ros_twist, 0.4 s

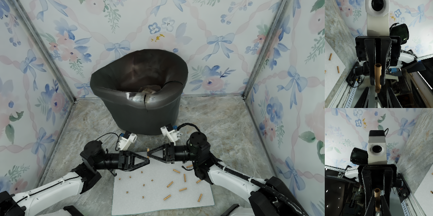R 205 -1 250, 0 100 -1, 29 -1 -96, 6. L 180 17 244, -1 -100 -1, -30 0 96, 25. Camera -115 -73 876, 66 3 -75, 0 -100 -4

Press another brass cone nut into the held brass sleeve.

right_twist: {linear: {x: 0.033, y: -0.071, z: 0.069}, angular: {x: -0.34, y: -0.31, z: -0.16}}
right_gripper: {position: 0.000}
left_twist: {linear: {x: 0.004, y: 0.057, z: -0.036}, angular: {x: 0.41, y: -0.16, z: -0.15}}
left_gripper: {position: 0.025}
